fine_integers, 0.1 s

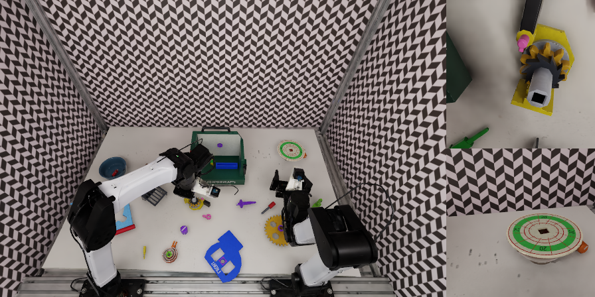R 368 -307 134, 99 -13 -10, -13 -99 -3, 94. L 316 75 116, 24 5 -97, -93 30 -21, 43. Camera -109 -52 870, 64 0 -77, 0 -100 0
36827,-30666,13437,22786,-1770,20586,9400,31591,7462,11610,-17319,23438,-1491,4261

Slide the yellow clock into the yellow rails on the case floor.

36827,-30666,13438,22786,-1771,20587,9400,30513,6742,11489,-16116,24287,690,4296
